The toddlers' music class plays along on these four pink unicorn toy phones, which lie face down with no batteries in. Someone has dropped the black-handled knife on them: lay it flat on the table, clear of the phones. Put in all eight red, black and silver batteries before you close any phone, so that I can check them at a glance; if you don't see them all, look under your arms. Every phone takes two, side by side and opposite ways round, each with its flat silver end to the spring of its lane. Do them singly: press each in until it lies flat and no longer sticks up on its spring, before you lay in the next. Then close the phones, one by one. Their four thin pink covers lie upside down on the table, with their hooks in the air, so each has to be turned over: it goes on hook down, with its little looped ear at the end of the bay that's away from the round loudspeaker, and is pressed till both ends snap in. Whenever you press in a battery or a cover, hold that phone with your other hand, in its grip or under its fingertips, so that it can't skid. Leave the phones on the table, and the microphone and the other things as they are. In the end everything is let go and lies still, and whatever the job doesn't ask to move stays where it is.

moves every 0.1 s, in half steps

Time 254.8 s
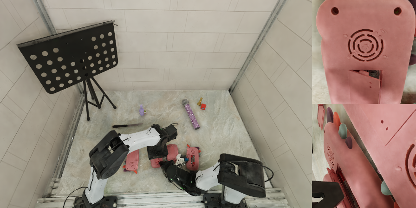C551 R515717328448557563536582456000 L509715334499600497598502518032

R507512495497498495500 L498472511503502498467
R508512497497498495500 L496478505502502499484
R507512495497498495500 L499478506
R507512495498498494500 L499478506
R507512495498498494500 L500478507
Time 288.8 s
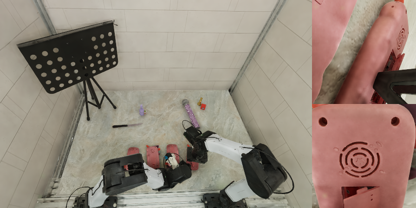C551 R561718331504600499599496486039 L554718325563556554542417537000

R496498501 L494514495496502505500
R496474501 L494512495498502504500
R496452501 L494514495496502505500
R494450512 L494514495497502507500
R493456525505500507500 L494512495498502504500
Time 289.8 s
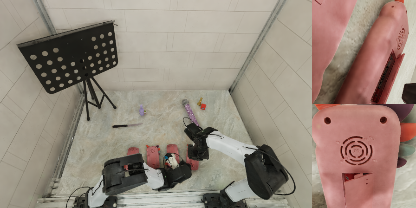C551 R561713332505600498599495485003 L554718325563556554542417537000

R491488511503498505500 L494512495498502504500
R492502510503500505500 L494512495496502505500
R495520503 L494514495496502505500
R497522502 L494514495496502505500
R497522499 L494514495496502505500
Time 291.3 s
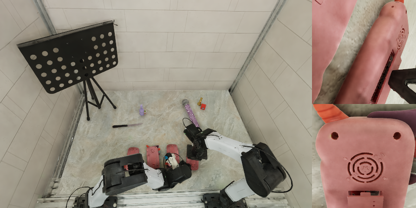C551 R560716334503600500599497486003 L554718325563556554542417537000

R507526485493500497500 L494512495498502504500
R507528483492500496500 L494512495498502504500
R511530478489500495500 L494514495496502505500
R511532478489500495500 L494514495496502505500
R511530478489500495500 L494514495496502505500
R511530478489500495500 L494514495496502505500
R511530478489500495500 L494514495496502505500
R511530478489500495500 L494514495496502505500
R511530478489500495500 L494512495498502504500
R511530478489500495500 L494512495498502504500
R511530478489500495500 L494514495496502505500
R511530478489500495500 L494512495496502505500
R506494488495500496500 L494512495498502504500
R502458499499500498500 L494512495
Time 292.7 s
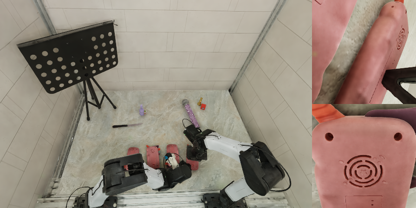C551 R561718333504600499599496486003 L554718325563556554542417537000

R502448499 L498506497
R500440500 L501498497500502500500
R501432497 L513476501503500491500
R504426492 L523454506505500482500
R496408491 L515432504503500486500
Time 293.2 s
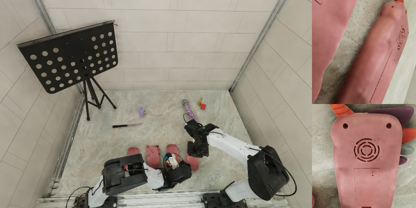C551 R560706334503600499599497486003 L554718325563556554542417537000

R486394487499496498500 L505414504501500494500
R470386482498492497540 L494386502499500496500
R455384473496486498540 L489358502502500492500
R436390467495484496538 L484330509504504485500
R425400462494484495517 L472324512505508482500
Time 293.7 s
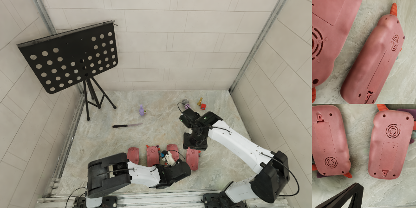C551 R548682334500600504600500496055 L545709324555565552552425540000

R415412461491486494509 L447346515504518488540
R415416461492488496500 L426372512502526496540
R450444469494496495500 L406402509499534503540
R483474475494502495500 L401414508498542504521
R511500480492506491500 L396424504496544501513
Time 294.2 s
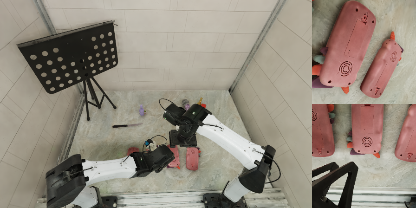C551 R534669331499600504600501505059 L524697327551574544563433538057

R509504489493506493500 L397428503495544496500
R503504493495504496500 L400432499496540491500
R499504496 L402432499499538484500
L402432502501530477500
L401432505507524471500
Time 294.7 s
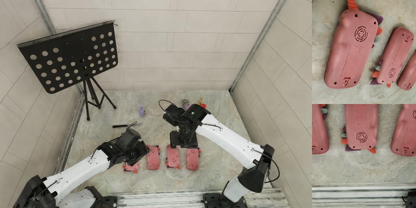C551 R535670329502600501600498503059 L491694330549582527572443541060

L404432508513516466500
L405432510520510462500
L405430517529500461500
L403430521538492459500
L402430527552484462500
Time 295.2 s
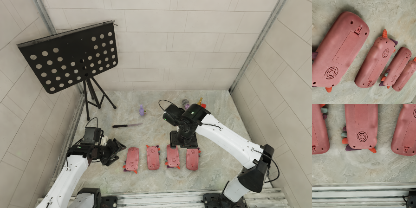C551 R535670329502600501600498503059 L462692331557575533554435554060

L398428532561480465500
L443432530557494477500
L484432530553508488500
L515438529547520497500
L510444529542514500500
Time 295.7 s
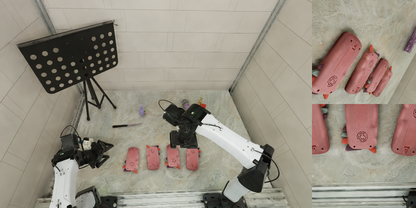C551 R535670329502600501600498503059 L451689331561563547538424553060

L504450531538510503500
L503452532537508504500
L500456532533506506500
L498464528528504505500
L494472523521502505500
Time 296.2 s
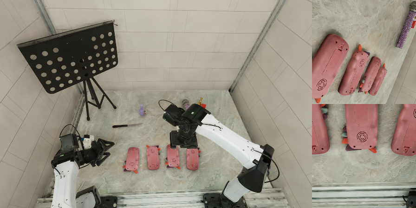C551 R535670329502600501600498503059 L453686333563558551539419543060

L494480519513500505500
L493486515508498504500
L494492509
L497498502
hold
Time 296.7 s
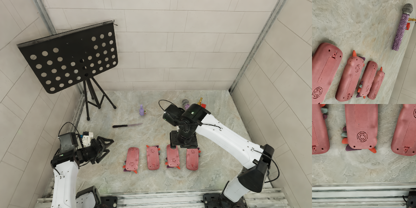C551 R535670329502600501600498503059 L452683335563556555541417537060

hold
hold
hold
hold
hold
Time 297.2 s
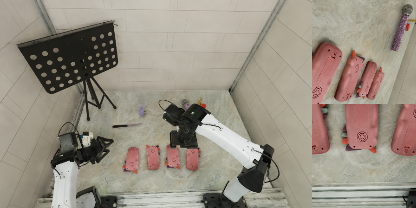C551 R535670329502600501600498503059 L452683335563556555541417538060

hold
hold
hold
hold
hold
hold
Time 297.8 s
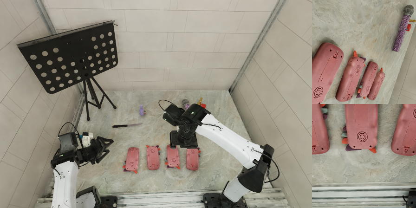C551 R535670329502600501600498503059 L452683335562556555541417539060

hold
hold
hold
hold
hold
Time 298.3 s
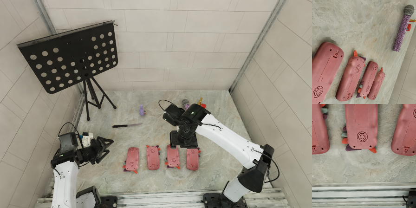C551 R535670329502600501600498503059 L452683335562556555541417539060

done
